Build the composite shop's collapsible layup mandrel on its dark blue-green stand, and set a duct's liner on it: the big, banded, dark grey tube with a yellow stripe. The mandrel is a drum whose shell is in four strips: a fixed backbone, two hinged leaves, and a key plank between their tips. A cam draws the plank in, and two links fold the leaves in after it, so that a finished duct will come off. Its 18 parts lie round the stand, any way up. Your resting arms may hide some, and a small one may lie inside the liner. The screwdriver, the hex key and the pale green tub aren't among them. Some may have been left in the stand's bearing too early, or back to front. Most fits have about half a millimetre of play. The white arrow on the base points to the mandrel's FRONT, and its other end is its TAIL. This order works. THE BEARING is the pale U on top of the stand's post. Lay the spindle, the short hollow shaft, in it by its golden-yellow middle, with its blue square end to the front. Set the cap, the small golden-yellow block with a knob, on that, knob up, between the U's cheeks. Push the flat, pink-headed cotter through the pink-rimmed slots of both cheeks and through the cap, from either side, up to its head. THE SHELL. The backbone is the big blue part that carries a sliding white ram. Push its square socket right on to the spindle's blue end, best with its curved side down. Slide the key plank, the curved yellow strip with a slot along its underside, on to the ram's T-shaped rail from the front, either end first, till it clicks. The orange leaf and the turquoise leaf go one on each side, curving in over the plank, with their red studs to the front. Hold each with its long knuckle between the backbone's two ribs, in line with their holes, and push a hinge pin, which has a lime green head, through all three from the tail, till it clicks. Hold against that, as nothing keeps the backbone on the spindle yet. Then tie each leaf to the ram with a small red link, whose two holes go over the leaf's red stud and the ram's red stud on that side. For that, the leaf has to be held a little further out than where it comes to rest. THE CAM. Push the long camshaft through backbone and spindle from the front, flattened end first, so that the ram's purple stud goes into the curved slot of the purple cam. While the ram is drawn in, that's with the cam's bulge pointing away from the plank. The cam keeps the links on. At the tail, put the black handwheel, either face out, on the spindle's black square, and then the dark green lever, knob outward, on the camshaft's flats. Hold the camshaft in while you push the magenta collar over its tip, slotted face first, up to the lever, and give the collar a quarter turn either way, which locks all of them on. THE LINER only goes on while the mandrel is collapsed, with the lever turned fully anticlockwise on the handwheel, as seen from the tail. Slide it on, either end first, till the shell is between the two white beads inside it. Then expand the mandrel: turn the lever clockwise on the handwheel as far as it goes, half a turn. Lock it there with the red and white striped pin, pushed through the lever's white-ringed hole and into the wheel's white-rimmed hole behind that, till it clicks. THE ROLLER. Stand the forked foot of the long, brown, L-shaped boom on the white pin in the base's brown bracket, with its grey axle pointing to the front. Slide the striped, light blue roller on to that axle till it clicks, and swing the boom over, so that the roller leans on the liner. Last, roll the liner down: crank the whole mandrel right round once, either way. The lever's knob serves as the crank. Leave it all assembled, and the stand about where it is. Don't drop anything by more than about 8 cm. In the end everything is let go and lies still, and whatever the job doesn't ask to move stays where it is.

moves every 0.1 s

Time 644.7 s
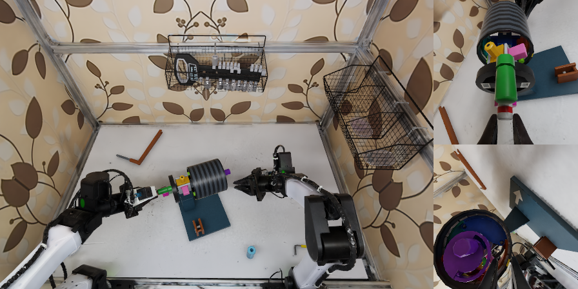C552 R513699356411542519521574436013 L447684340570551550529545415015

L499495499
L499495499
L499495499
L500496500
L500496500
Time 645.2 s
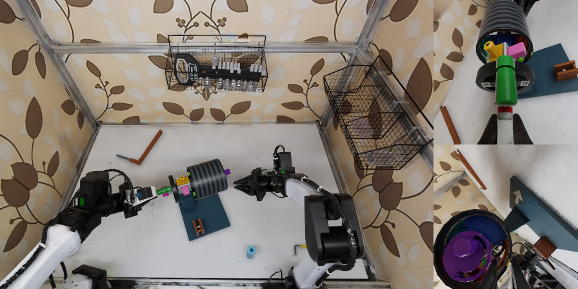C552 R513699356411542519521574436013 L447684339569552550527545415015

L501496500
L501496500
L501497500
L501497500
L502497500
L502497500
L501497500
L501497500
L501497500
L502497501501500497490
L502497502502499496490
L503498501502499495490
L503500501502499495490
L504500501502500496490
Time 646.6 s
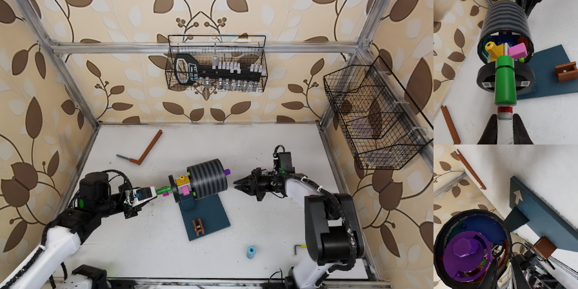C552 R513699356411542519521574436013 L447683339569551551529546416015

L504500501502500496490
L505499501502500497490
L505499501502501497490
L506499501502501497490
L507498502502501497490
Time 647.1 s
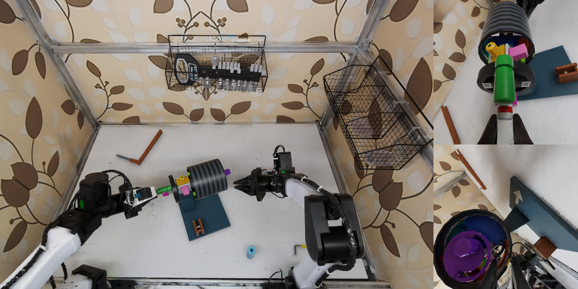C552 R513699356411542519521574436013 L447683340570550552530546416015

L507498501502501497490
L508498501502502497490
L507498501502502497490
L507498501502502497490
L507498501502502497490
L507498501502502497490
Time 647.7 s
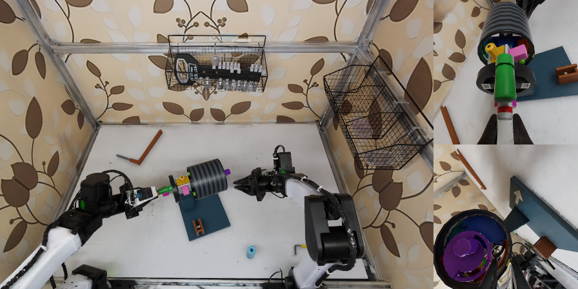C552 R513699356411542519521574436013 L448684340570549552530545416015

L506497501502502497490
L505497501502502498490
L504497500
L503497500
L503497500
L503497500
L502497500
L502497500
L502497500
L502497500
L502497500
L502497500
L502497500
L503496500
L504496500
L505495500
L506495500
L507494500502502499490
L508494501502503499490
L508494500502503499490
L508494501502503499490
L508494501502503499490
L508494500502503499490
L508494501502503499490
L508494500502503499490
L508494500502503499490
L508494500502503499490
L508494501502503499490
L508494501502503499490
L508494501502503499490
L508494501502503499490
L508494501502503499490
L506496500501502499490
L504497500501501500490
L502499500
L500500501500500500490
L501500501500500500514
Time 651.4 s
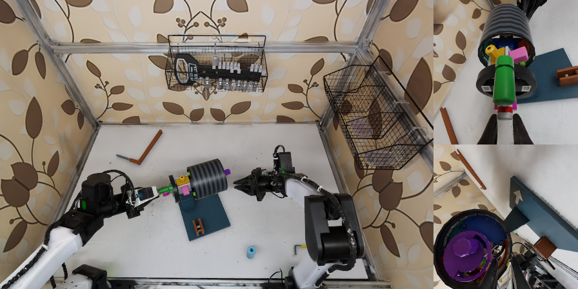C552 R513699356411542519521574436013 L449684340570548552531546416015

L501500501500500500514
L501500500500500500512
L491511501495495504500
L487518502492493506500
L487519501492492506500
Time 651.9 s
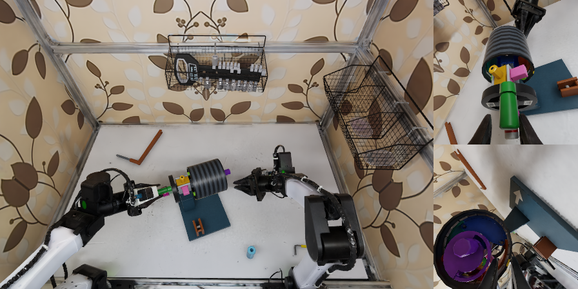C552 R513699356411542519521574436013 L452679340576541550528550418027

L483517494491494506500
L480514489491496506500
L483510487492498505500
L482499484496499503500
L479491482498500502500
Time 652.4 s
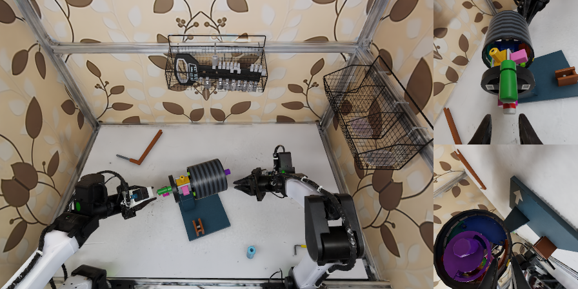C552 R513699356411542519521574436013 L445680338571546553532547417027

L482492484
L492497486497502502500
L500506488495504502500
L501508490495504501500
L501506492496503501500
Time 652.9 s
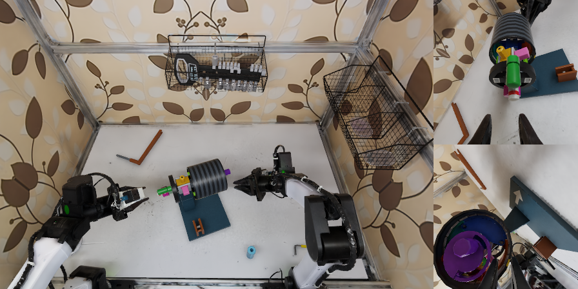C552 R513699356411542519521574436013 L442677336571545555532548419027

L501505493497502501500
L501504495497502501500
L500502497
hold
hold
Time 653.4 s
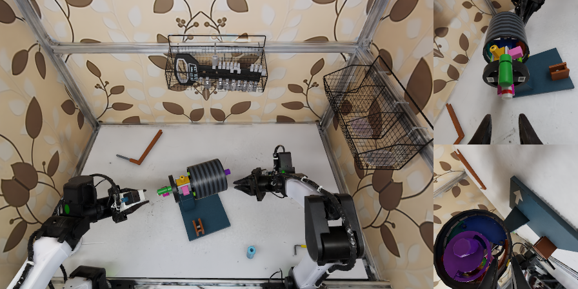C552 R513699356411542519521574436013 L442678334571547552530546416027

hold
hold
hold
R501501495504497498500 L494502515499495499500
R502502491509494497500 L488505528498490499500
R503503487512491496500 L482508540497485498500
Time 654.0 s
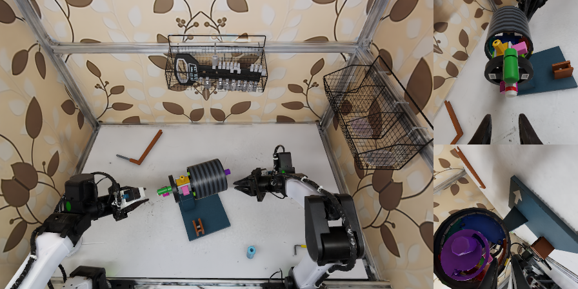C552 R513699355411542519524577440013 L441681338570549552533543416027

R503503488510493497500 L485504534499487498500
R503505485510492496507 L484503536499486498500
R503506482511491496507 L483502539499485498500
R504506480512490495500 L481507544497484498500
R504507479513489495505 L480511547495483498505
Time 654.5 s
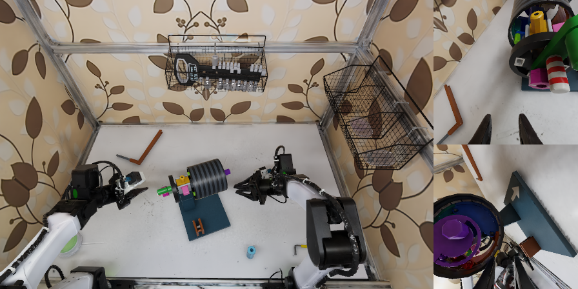C552 R514699351412544516533583456020 L436686351563553557545534418028

R504508478514488495505 L480511547496483497505
R504508479514488495500 L481509546497483497500
R504508478514488495500 L481510546497483496500
R504508478514488495500 L482511547497483496500
R504508478513489495500 L482511547497484496500
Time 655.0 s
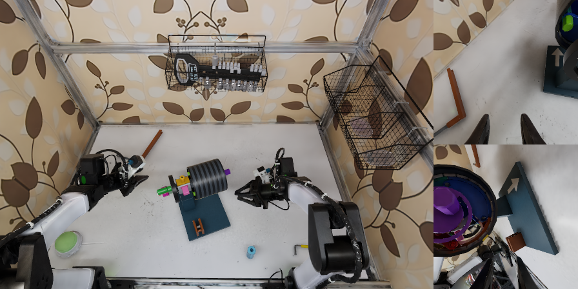C552 R514700345412546512542588477024 L431693366556556561559524423032

R505508479513489494508 L482513546497484496500
R505509479513488494508 L482514546498483496500
R505509480513488494500 L483514545498484496500
R505510479513488494500 L483516545498483496500
R506510477513488493500 L482516545498483496500
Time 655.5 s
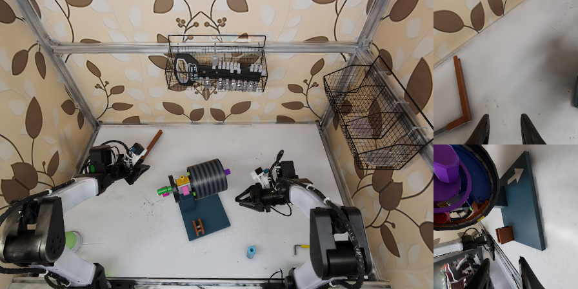C552 R515701340413549509549587500031 L427701382550558565571516431032

R506509478512489493500 L482516544498483496500
R506508478512488493508 L481517544498483496500
R506509478512488494508 L481519544498482495500
R506509478511488494500 L481519542498482496500
R507509478511488494500 L481521541498483496500
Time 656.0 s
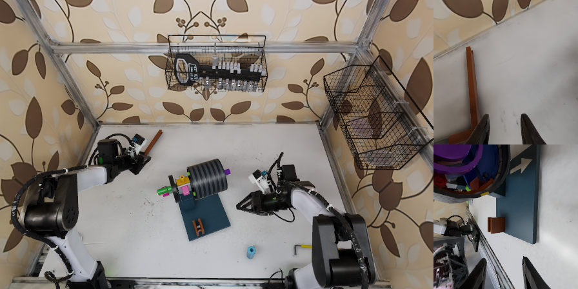C552 R517702335415553506553582523038 L423710397542559569581508442032

R507508478512487493500 L481522541498483496500
R507509478511487493500 L481521540498484496500
R508509477511487493508 L481523540498483496500
R508509476510487494508 L481524540498483496500
R508508476510487494500 L482524538499484497500
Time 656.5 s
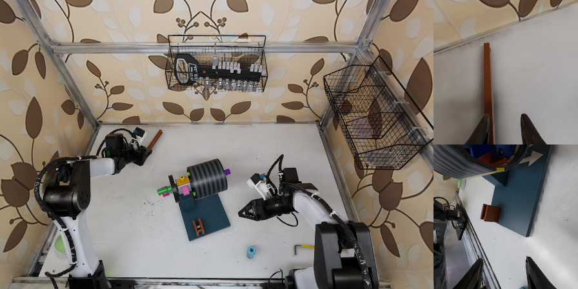C552 R519703330418557504553572546046 L419718412535560572589502455032

R508508474511485493500 L485517525499487498500
R509508472513483493500 L488510513500491499500
R511509470514481492505 L491504506500493500500
R512509469514480492505 L492502506501494500500
R512509469514479492500 L492503505501495500500
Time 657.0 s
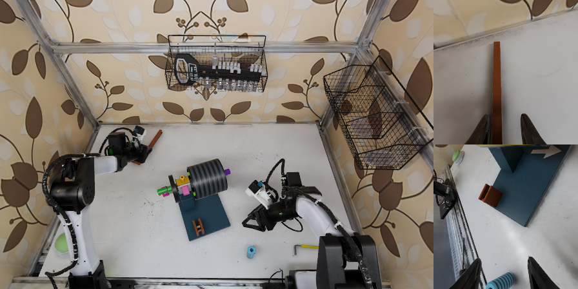C552 R522703324423563502546554570050 L418721416532560573592500460032

R512509468514479492500 L493504504501495501500
R512510467513478492500 L494504503501496501500
R512510467513478492500 L495504502
R511510468513478493500 L497504500
R511511468512478493500 L498503499
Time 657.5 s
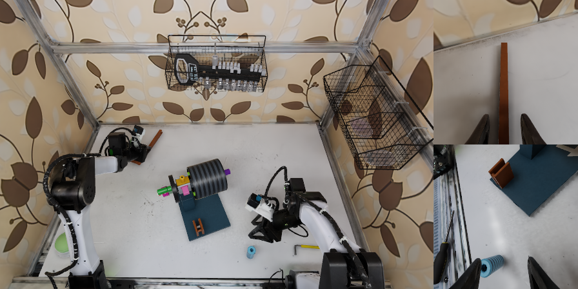C552 R526705317429570499530531590050 L416721417529559575593501464032

R511512469512478494500 L500502499
R511512470512478494500 L500502498
R508511475507484495500 L501503498
R507510477506485496500 L501503498
R506511478504486496500 L501503498
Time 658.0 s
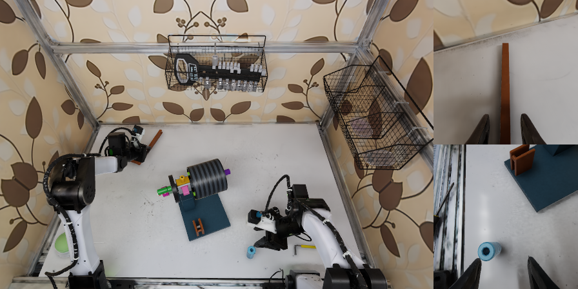C552 R529707312434575499510511599050 L416721417528559575593501464032

R506511478504486496500 L501502498
R505509480501490497500 L501502498
R504509481501490497500 L501502498
R504510481501490498500 L501502498
R504512480501489497500 L501502498
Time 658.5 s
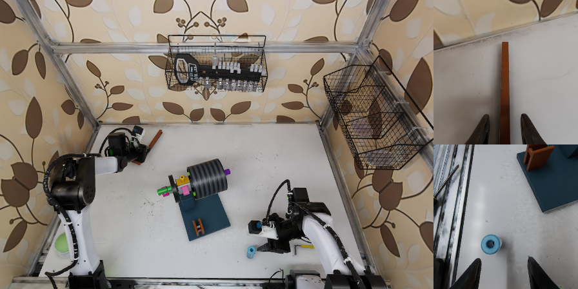C552 R530709309436577498497500600050 L416722417528560575593501464032

R505511480502490497500
R504509483500493498500
R503507486497496499500
R502506487495498499500
R501505487494499499500
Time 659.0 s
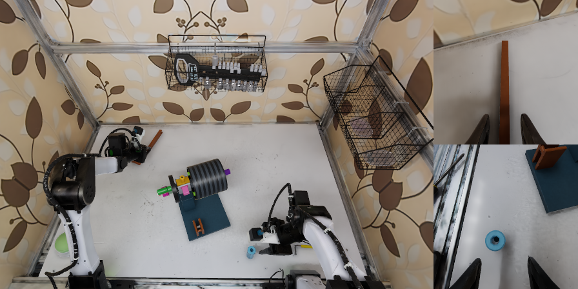C552 R531710308438578499490493599050 L416722417528560575593501464032

R501505487493499499500
R501505487493500500500
R500505488493500500500
R500503490494500500500
R500501495497500500500
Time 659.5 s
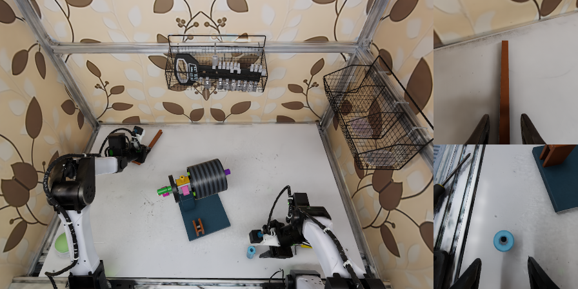C552 R531711305438578495489498599050 L416722417528560575593501464032

R500500498
hold
hold
hold
R495506503501501500500 L503503506500500500490
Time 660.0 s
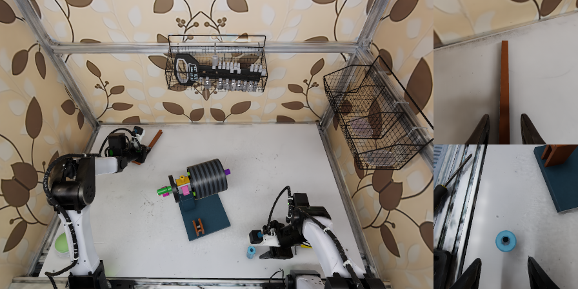C552 R531711304438578494489499599050 L416722417529560575593501464030

R490511507502503500500 L505507511500500500490
R487515507502503500500 L505510516500500500493
R486514508502503500500 L505508519
R488511509503503500500 L506503519
R489510509503503501500 L507499518
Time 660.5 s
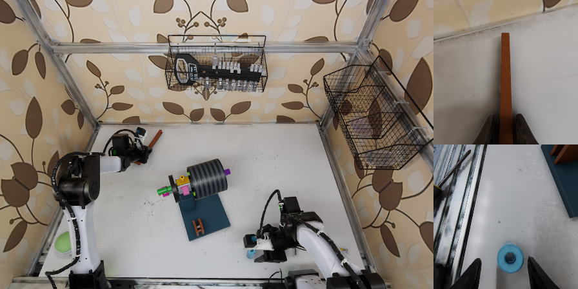C552 R527717303439579493488500599050 L417728420529561574593500463022

R491508507502502501500 L506498516
R492507505 L505498515
R494504505 L503498511
R495502506 L502498509
R496500507 L501498507
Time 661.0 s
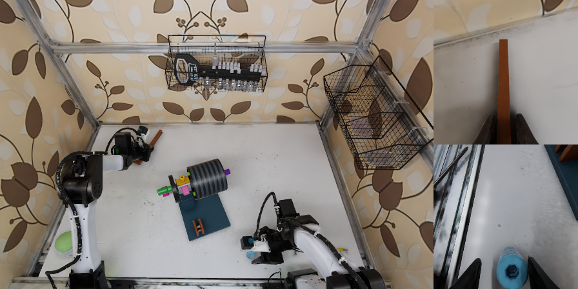C552 R525720303439579493489501599050 L418728423530560574593500462022

R496500507 L501499507
R497500506502501501460 L501498507500499500479
R497500505501501500460 L500498506500498500479
R497499504501501500468 L500499505500499500490
R497499504501501500475 L500499505500499500490
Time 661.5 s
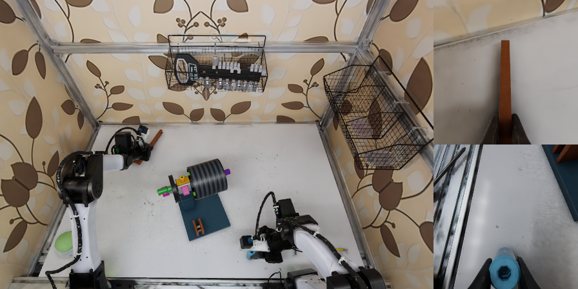C552 R525720303439579493489500599026 L418728424530560574593500463012

R498499504501500500475 L500499505500499500490
R499499504501500500475 L500499503
R500492501500500500490 L501492500
R501484499499500500490 L501486499499499500490
R500472501500500500490 L500472500
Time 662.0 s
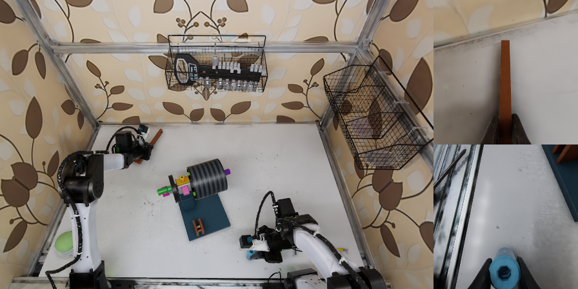C552 R525718303439579493490501599026 L418728425529561574593500464012

R499462504502500501490 L500460500501500501490
R499469503 L500461500
R500482498 L500462501503500501490
R501493494 L500466503505500500490
R501496495 L500470504505500500490
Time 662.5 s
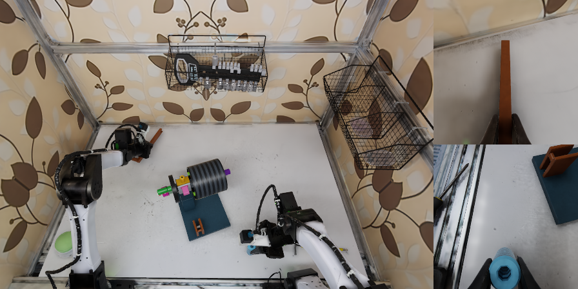C552 R525711305439579495490499599026 L418725424529564572593498464012

R500495498 L500471504505500500490
R500495499 L500470504506500500490
R499495500 L500472505506500500490
R499496501 L500478504505500500490
R499497501 L500490502
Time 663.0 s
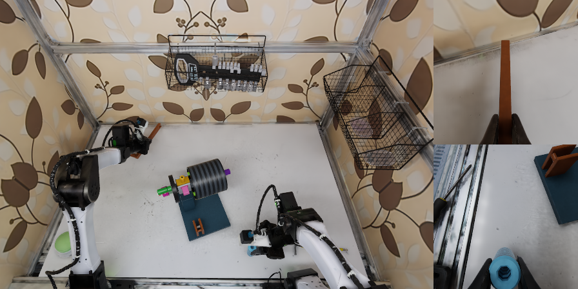C552 R525710304439579494490500599026 L418717425529560575593500464012

R499498501
R499498501 L500505500
L500505500
L500504500
L500505500
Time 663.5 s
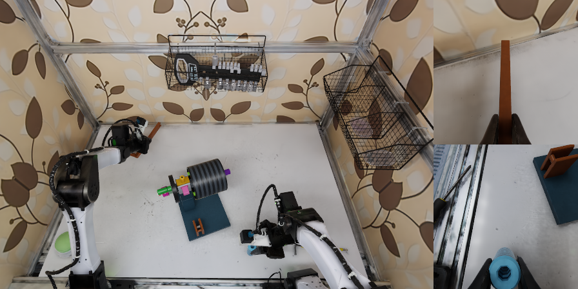C552 R525710304439579494490499599026 L418717425529560575593500464012

L500505500
L500505500
L500505499
L500506499
L500506499
R500498502497504501490 L510496495498503505490
R499496505493508502490 L521487491497507510490
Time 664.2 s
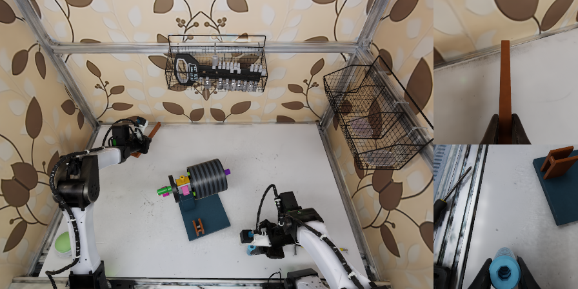C552 R524709304438578494490500600026 L419717425528560575593502464012

R499495507490511502490 L530479487497509513490
R499494508487513503490 L533466485498511516490
R499494507485515503490 L530454484500511517490
R499494506485515503490 L525449485502511517490
R498493505484515503490 L522451483502510517490
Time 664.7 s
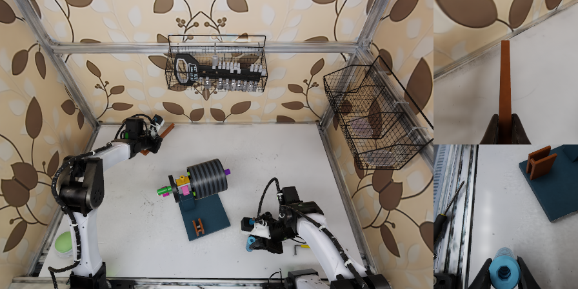C552 R524707308434575494504512599026 L434709420528567569586515451012

R498493505484515503490 L521458479500510518490
R498493506484515503490 L521463476499510518490
R498493506484515503490 L521463473499511518490
R498493506483516503490 L520462471500511518490
R498492506483516503490 L518459471501511517490
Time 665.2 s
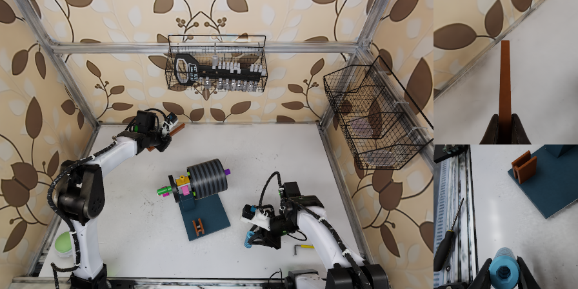C552 R523704311431572493519528594026 L446698412524572565573530439012

R498492507483515503490 L517458470502512517490
R498492507483515503490 L517458470502512517490
R498492507483515504490 L516459468502512517490
R498492506483515504490 L515460467502512517490
R498492507483515504490 L514461464502512517490
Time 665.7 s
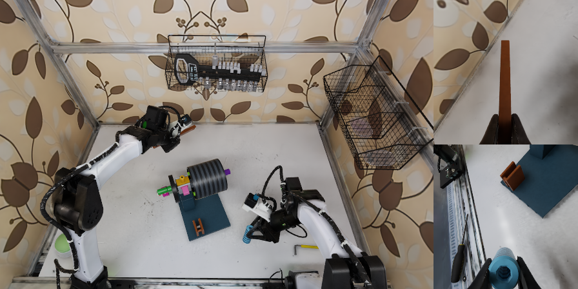C552 R522700314427568493532544584026 L457686402522574563556544430012

R498491507483515503490 L512462464502512516490
R498491507483515503490 L511462462503512516490
R498491508482515504490 L510463462503512516490
R498492508482515504490 L509464462503512516490
R499492508482515504490 L508465461503512516490
